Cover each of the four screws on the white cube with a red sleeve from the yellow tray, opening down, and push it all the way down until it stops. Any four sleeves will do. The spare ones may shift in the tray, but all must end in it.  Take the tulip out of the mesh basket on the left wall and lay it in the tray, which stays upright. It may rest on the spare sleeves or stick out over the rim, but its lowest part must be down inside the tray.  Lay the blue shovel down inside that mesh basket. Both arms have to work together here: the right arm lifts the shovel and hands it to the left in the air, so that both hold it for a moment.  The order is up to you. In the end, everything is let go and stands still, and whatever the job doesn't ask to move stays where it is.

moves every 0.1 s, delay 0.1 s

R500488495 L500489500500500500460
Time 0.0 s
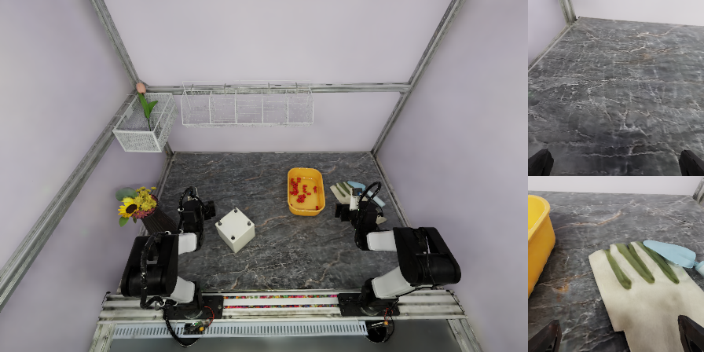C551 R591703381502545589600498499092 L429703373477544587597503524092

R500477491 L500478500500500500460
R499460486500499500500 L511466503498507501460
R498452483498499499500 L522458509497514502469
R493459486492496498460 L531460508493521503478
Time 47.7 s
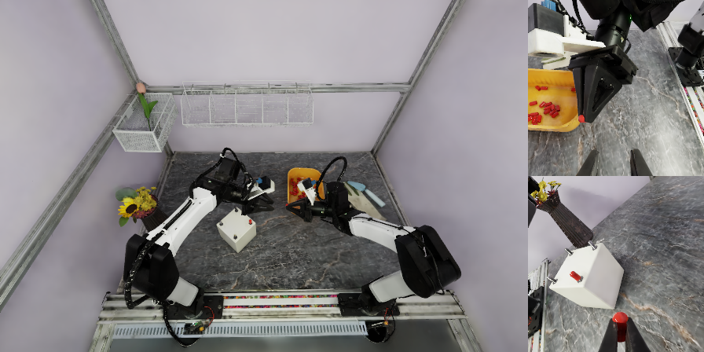C551 R520676356406528521532546583009 L505663347587549497498497400021

R484480479533479509500
R485482478533479508500
R484482478532480508500
R484481477530482507500
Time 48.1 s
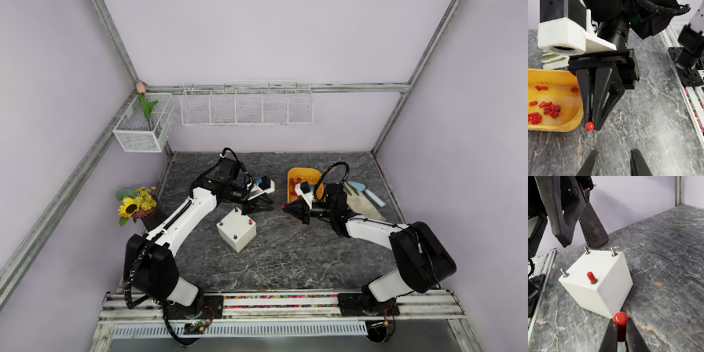C551 R516673351403519512517525595009 L505663347587549497498497400021

R488483480523485506500
R489485483517489505500
R490487486512491504500
R489488487509493503500
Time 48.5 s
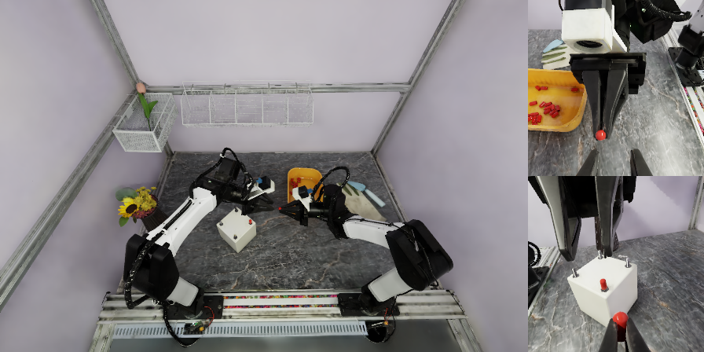C551 R513671347401515507508511599009 L505663347587549497498497400021

R489488489508494503500
R490487491508495503500
R490485493508495503500
R490484494508496503500
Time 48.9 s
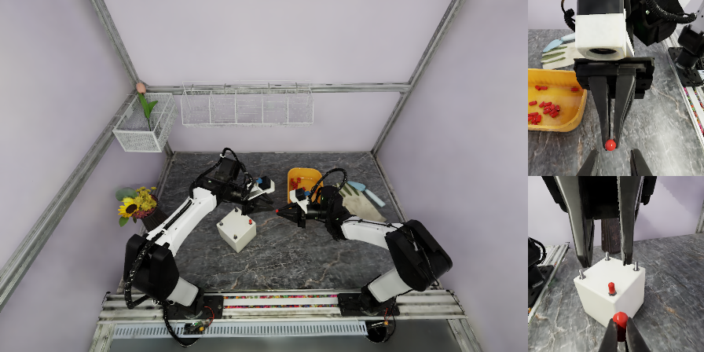C551 R510671345401515504506510599009 L505663347587549497498497400021

R492485496507496503500
R495487497507497503500
R497488497506497503500
R497488497506497503500
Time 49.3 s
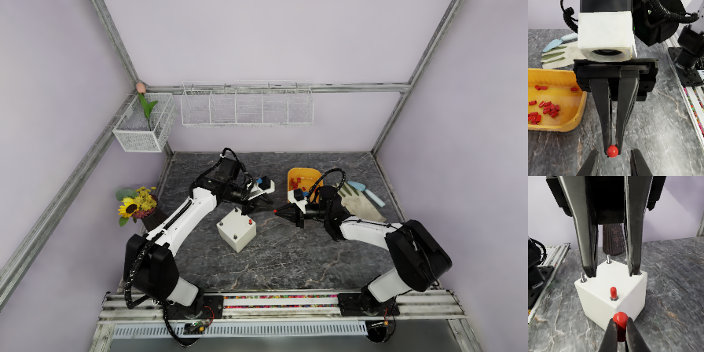C551 R509670345401515504505508600009 L505663347587549497498497400021

R497488496506497503500
R497488496506496503500
R497489496506496503500
R498490497505497503500
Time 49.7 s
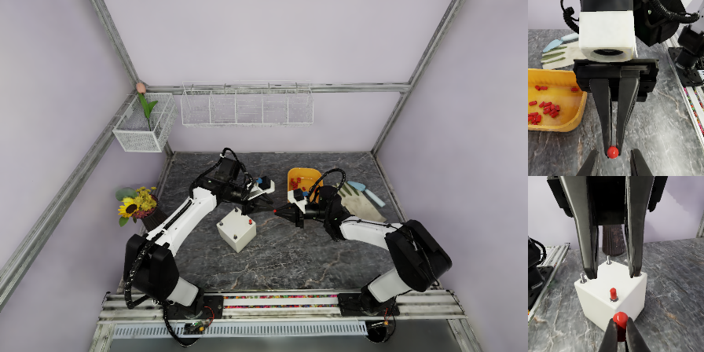C551 R509668345401514504504506600009 L505662347587549497498497400021

R499493497503498502500
R499497498
hold
hold
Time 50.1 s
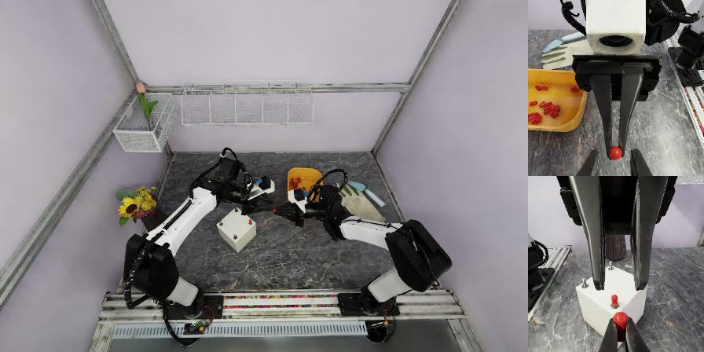C551 R508667344401512502502503600009 L505662347587549497498497400021

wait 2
R503501500
R505501500
R515504500
R523506499
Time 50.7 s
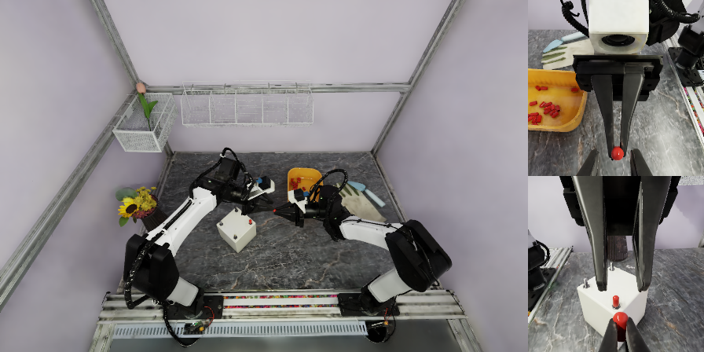C551 R509667343401512501501503600009 L505662347587549497498497400021

R524508502496503498500
R519508503494505497500
R516509507488508494500
R517513512483512492500
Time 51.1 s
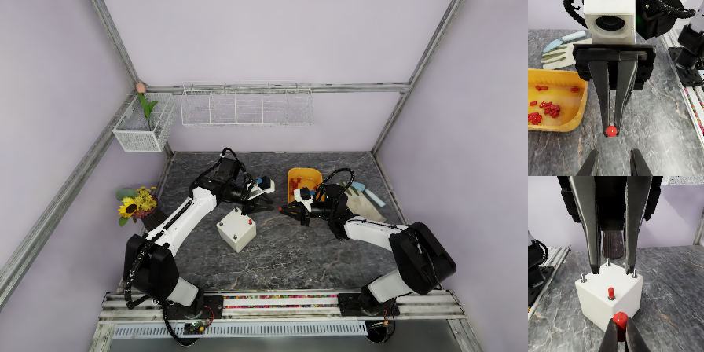C551 R514667345401512504504505600009 L505662347587549497498497400021

R519516518479516490500
R520515522478518490500
R520514523476519489500
R521514523475520489500
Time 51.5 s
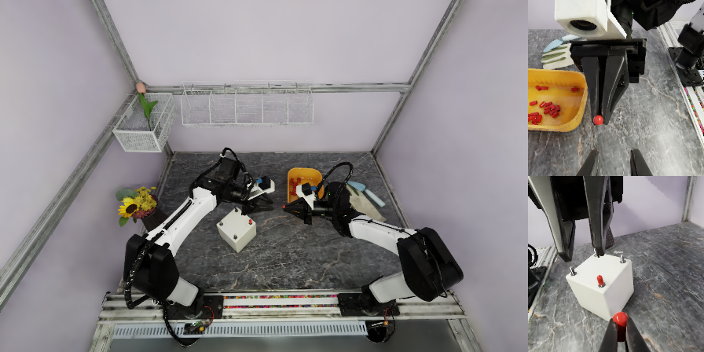C551 R518670351404522514519520596009 L505662347587549497498497400021

R521515522475521489500
R522517522475521488500
R524518521476521488500
R524517522476522487500
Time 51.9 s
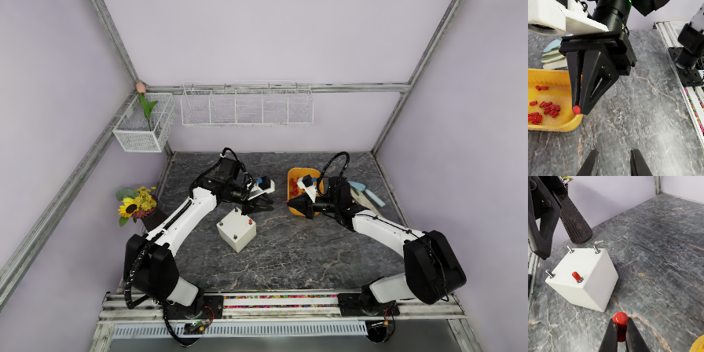C551 R522672359410535525537535586009 L505662347587549497498497400021

R525519521476522487500
R525520520476522487500
R526524520476522486500
R526528519475522486500
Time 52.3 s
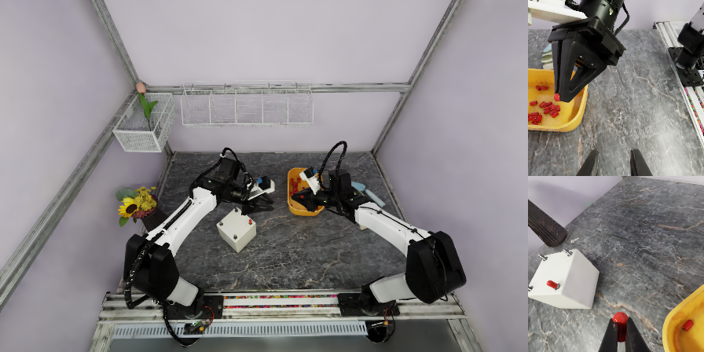C551 R527672367420549534556542571009 L505662347587549497498497400021

R527528519475522485500
R528527519476522485500
R529526518477522484500
R530526517477522483500
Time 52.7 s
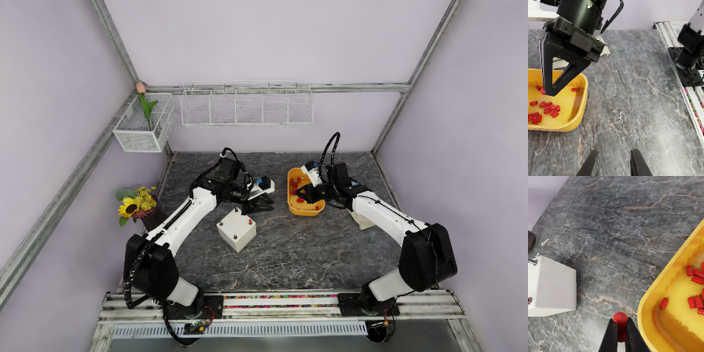C551 R531676375433564537572545552009 L505662347587549497498497400021

R530526516477522483500
R531526515478523482500
R532526513478523482500
R533526512478523481500
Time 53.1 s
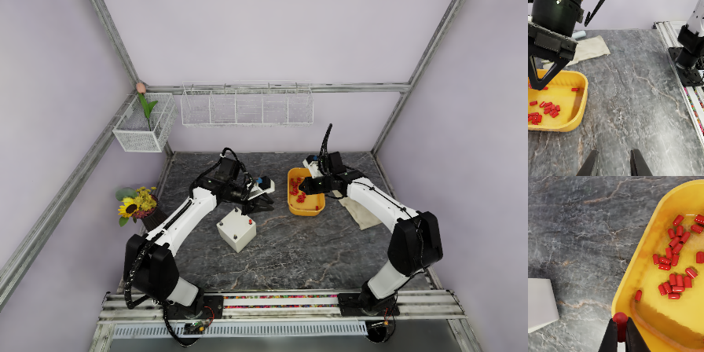C551 R537680383450578537586540531009 L505662347587549497498497400021

R533525513479522480500
R534525512480522479500
R535526510480521478500
R536525508480521478500
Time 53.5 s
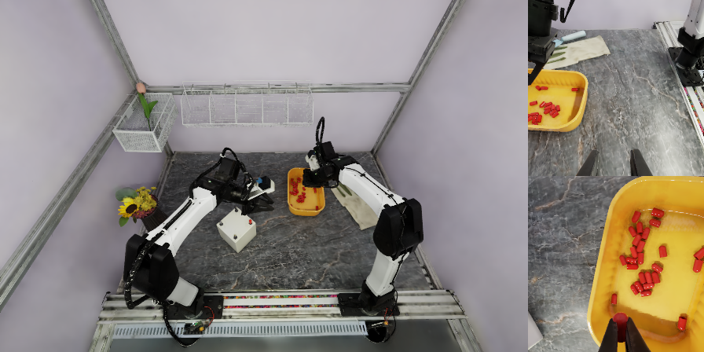C551 R542684392469590532595529510009 L505662347587549497498497400021

R536526507481521478500
R536527505481520478500
R533535499483517481500
R530543495485514484500
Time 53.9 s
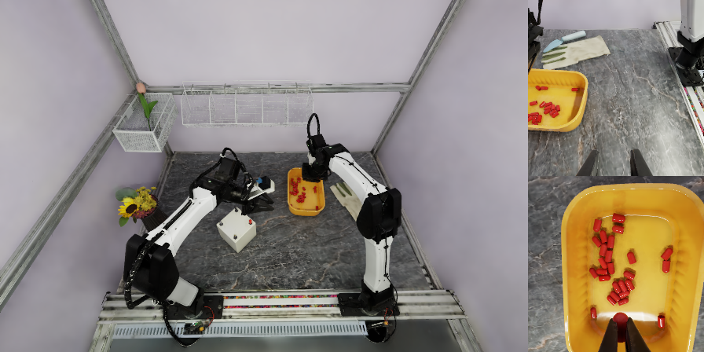C551 R548689400489596526599514492009 L505662347587549497498497400021

R526551489488510488500
R520554490491508491500
R517554491494506493500
R513550496496505495500
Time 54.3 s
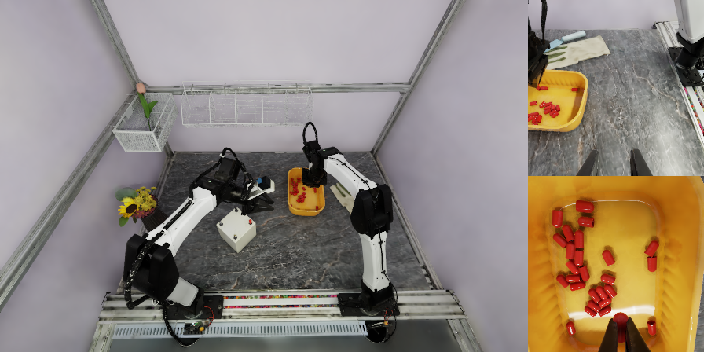C551 R552702397497598518599505486009 L505662347587549497498497400021

R511543499498504496500
R510538500498504497500
R510529498498504496500
R511526497497504496500
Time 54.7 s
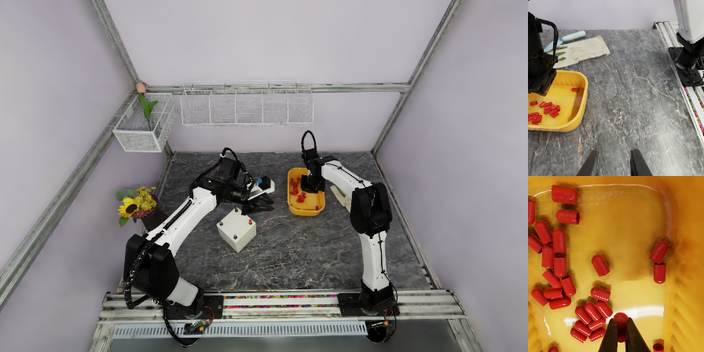C551 R552711398497598519599505486009 L505662347587549497498497400021

R511525495496503496500
R512523493495503496500
R512522491494503496500
R512519491494503496514
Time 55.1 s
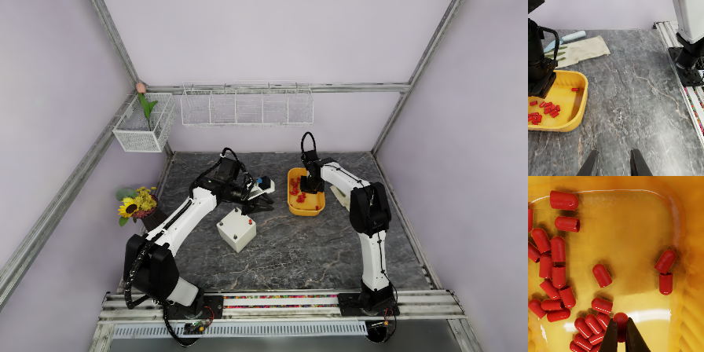C551 R551712399497598520599506486009 L505662347587549497498497400021

R512518491494503496513
R513518490494503496508
R513518490494503496500
R512515491495503496500
